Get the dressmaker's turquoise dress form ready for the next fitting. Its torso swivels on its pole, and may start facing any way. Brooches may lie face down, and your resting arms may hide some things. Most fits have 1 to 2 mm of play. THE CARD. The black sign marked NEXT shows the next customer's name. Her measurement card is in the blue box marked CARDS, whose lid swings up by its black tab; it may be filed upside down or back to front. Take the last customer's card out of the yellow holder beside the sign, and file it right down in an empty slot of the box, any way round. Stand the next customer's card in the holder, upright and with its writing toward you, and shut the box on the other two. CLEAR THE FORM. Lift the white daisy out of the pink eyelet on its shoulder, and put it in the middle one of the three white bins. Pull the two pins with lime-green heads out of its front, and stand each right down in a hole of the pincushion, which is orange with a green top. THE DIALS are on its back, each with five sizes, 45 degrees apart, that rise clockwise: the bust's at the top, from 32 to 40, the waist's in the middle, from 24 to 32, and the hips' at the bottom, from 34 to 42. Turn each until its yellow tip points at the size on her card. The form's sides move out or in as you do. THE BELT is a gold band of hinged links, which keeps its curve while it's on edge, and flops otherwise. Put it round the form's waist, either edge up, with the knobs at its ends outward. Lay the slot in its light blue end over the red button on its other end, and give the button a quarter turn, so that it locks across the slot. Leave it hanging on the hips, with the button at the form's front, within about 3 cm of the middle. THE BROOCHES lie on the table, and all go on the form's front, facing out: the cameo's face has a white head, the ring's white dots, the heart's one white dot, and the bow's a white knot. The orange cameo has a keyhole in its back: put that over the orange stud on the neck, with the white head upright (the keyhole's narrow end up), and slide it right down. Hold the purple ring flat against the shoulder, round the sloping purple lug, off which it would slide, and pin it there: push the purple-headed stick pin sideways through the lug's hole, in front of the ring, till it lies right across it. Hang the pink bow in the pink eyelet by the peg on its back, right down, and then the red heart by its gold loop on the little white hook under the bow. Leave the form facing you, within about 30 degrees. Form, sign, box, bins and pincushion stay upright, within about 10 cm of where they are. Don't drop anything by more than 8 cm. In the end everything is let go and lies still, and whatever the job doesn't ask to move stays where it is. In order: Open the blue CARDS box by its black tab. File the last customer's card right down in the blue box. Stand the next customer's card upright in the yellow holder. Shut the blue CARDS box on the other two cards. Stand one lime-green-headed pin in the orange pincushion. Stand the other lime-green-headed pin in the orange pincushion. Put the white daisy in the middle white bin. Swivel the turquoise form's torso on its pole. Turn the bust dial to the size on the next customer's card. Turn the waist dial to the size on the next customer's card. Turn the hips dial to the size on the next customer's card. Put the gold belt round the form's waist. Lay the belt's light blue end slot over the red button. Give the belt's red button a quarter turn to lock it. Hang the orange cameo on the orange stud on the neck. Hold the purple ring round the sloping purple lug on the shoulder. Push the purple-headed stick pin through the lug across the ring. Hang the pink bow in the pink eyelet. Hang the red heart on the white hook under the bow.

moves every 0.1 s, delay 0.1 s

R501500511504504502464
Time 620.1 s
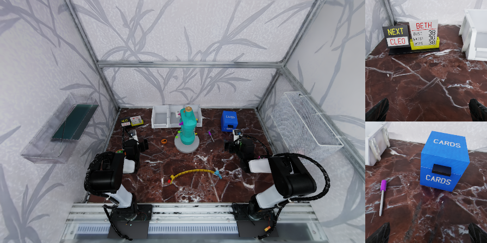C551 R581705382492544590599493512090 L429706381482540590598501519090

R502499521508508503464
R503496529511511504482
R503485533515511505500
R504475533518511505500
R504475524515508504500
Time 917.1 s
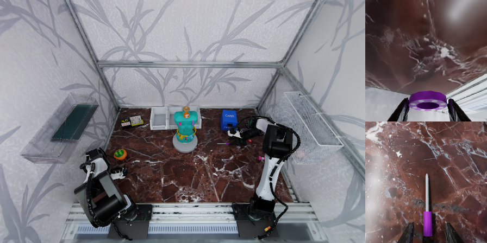C551 R581720384430571502503500600034 L396715311471594482551500414042

R495513500
R496510500
R497507500
R497506499
R498505498
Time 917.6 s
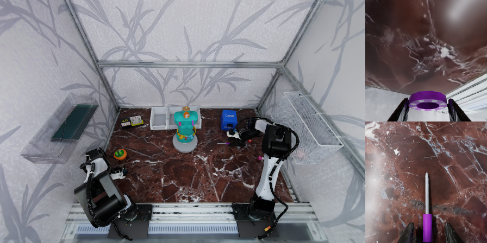C551 R580722385430571502503500600034 L396715311471594482551500414042

R498505498
R498505498
R498503499
R499501500
R500500500
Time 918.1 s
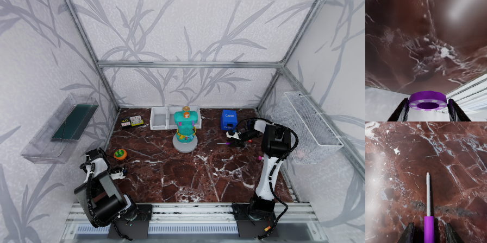C551 R580723384429571501503502600034 L396715311471594482551500414042

hold
hold
R500500500500499500472
R500500500500499500472
R500500500500500500487
hold
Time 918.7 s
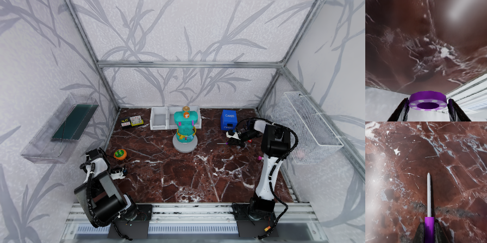C551 R580723384429571501503502600010 L396715311471594482551500414042

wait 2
R505488500
R510477500
R512467500
R513461500
R511468499
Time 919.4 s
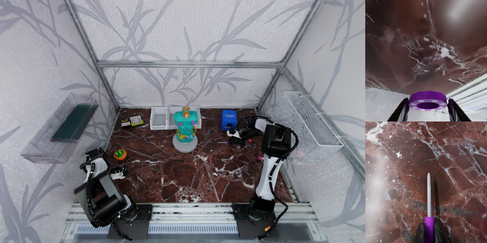C551 R581719385429570500503503600010 L396715311471594482551500414042

R507475498
R504480498
R503482499503500498490
R504482501503500498490
R504485502503500498491
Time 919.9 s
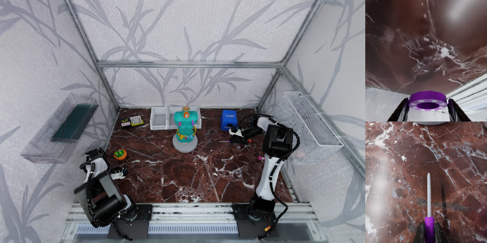C551 R582715384428570499503504600010 L396715311471594482551500414042

R503491501
R503498500
R502501499
R501502500
hold
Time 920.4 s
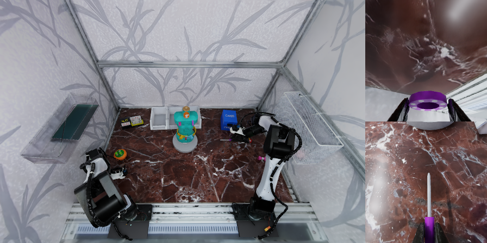C551 R583712384429571500503503600010 L396715311471594482551500414042

hold
hold
hold
R487483498503498501491 L518493506504495493490
R474464496506497502491 L535487512508489487490
R465448494509497502491 L550481516511483482490
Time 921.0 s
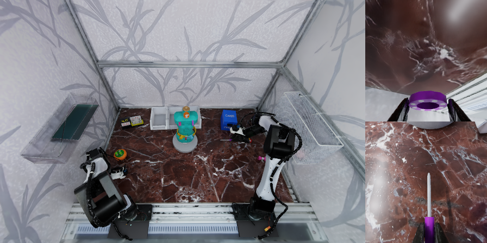C551 R582709384430571502502500600010 L399714313474595485552501415042

R458441491509496504491 L558481515512478478490
R457443490507497505491 L563482512511476475490
R460448490504498507491 L565482511510475474490
R460449491503499507491 L565481512510474474490
R460446492504499507491 L565479513510474474490
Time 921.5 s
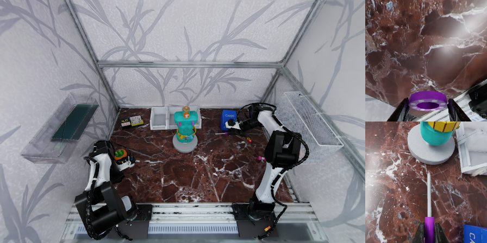C551 R567687381430571507495486599010 L419706321499600499570500428042

R459441494506498507491 L564478515510474473490
R459438494507498507491 L563477517510474473490
R459445494506498507491 L562476518510473473490
R460453493504499507491 L561475520510473473490
R461470495501500506491 L560474522511473473490
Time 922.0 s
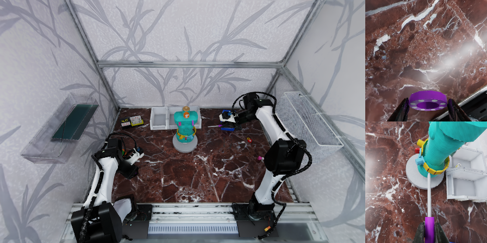C551 R553665379427567511491474596010 L442698326524596516584488447042

R462483497499501505491 L558475525511473473490
R473492501499501504491 L557476526510473472490
R485495505500502503491 L555477528510472472490
R494497507501502503491 L554475531510472473490
R496497507502502503491 L552473534512471473490
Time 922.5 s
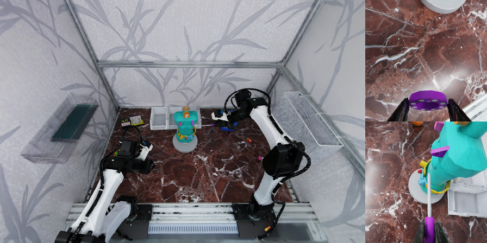C551 R544662376425566509491477597010 L465689332543583537589469465042

R497497507502501502491 L548470538513470474490
R497498506502501502491 L545468541514468474490
R497498504 L544464543515467473490
R497499503 L544462544516467473490
R498500501 L542462545516467473490
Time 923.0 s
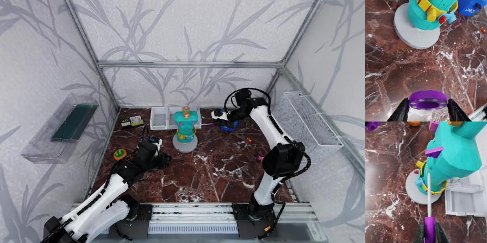C551 R543661378425565511493475597010 L486682339550565557585450483042

L540460545517467472490
L539456544518467472490
L539450543520468470490
L539443543521469469490
L537440542521469468490
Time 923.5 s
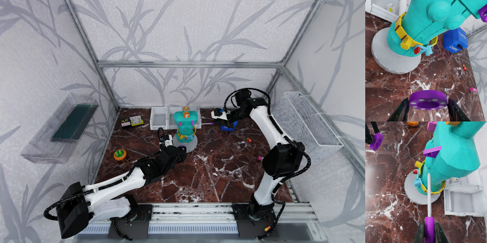C551 R543661378425565511493475597010 L505676350542546579575434499042

L534442542520471469490
L531446541519472470490
L514458543514478477490
L501469543510484483490
L493477530507490488490
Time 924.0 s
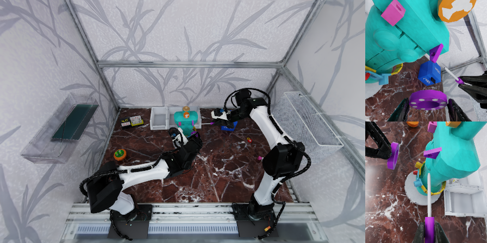C551 R543661378424565511493475597010 L519664364529523593557418503042

L493483520506493492490
L498489509504496494490
L500491506504497495490
L499493506503497496490
L499493506503497496490
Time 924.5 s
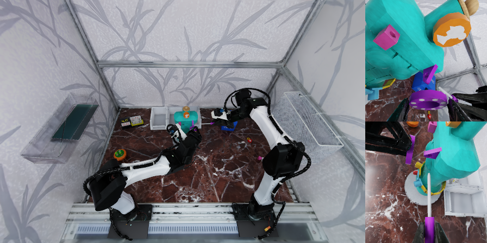C551 R543661378424565511493475597010 L517661368526519595552415503042

L499494505502498497490
L499495504502498498490
L499496503
L499498501
hold
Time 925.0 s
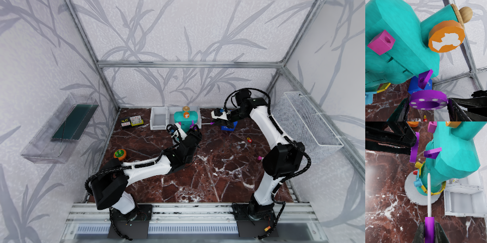C551 R543661378424565511493475597010 L517659369524516596550413502042

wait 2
L500502503
L500503505
L500503506
L502503506
L503502507
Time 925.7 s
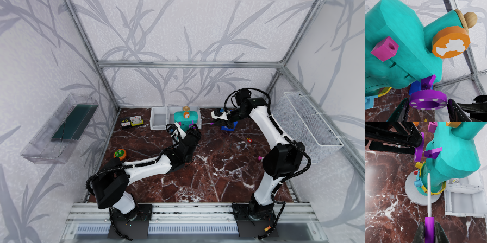C551 R543661378424565511493475597010 L516660371522516596550414503042

L504501506
L504501506500503500490
L505501506500504501490
L505500505500503501490
L505500506500503501490
